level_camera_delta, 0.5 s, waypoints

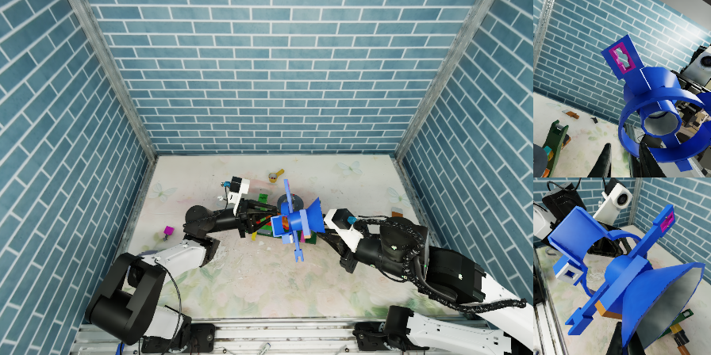R 133 554 289, -73 40 55, 54 -14 83, 5. L 20 591 369, 98 -20 6, -3 -44 -90, 26. Camera 903, 1 77 64, 100 -1 0

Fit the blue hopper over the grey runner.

R489492542530489473495 L402465537493439510501
